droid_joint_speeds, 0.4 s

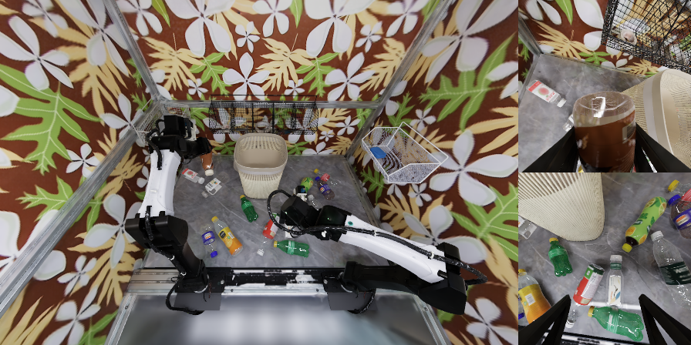R joints 57 76 66 -51 25 52, 228 -77 185, 58 12 -80, 1 -99 -14, 90. L joints 5 104 118 -60 16 -13, 471 307 318, 68 -19 -70, 7 -94 33, 60. Camera -48 64 797, 63 0 -78, 0 -100 0

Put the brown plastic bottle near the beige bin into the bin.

[0.09, -0.03, -0.32, 0.08, -0.10, 0.23, 0.05, -0.14, 0.22, 0.58, -0.08, 0.11, -0.39, 0.80]
